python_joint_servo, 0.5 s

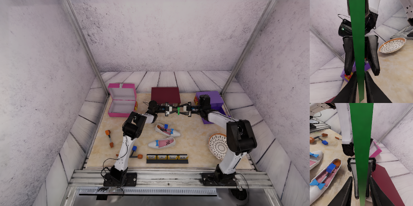R joints 10 103 65 9 -69 -62, 398 -78 207, 16 97 -17, 83 -4 56, 36. L joints -27 139 87 69 69 18, 416 -79 181, -12 -99 9, -81 5 -58, 13. Camera -139 71 902, 65 2 -76, 0 -100 -2
right.servo_j([0.180, 1.804, 1.135, 0.161, -1.207, -1.083])
right.gripper.move(0.036)
left.servo_j([-0.464, 2.419, 1.526, 1.205, 1.209, 0.316])
left.gripper.move(0.013)

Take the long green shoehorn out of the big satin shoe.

right.servo_j([0.186, 1.817, 1.137, 0.172, -1.189, -1.082])
left.servo_j([-0.464, 2.419, 1.523, 1.205, 1.209, 0.316])
left.gripper.move(0.000)
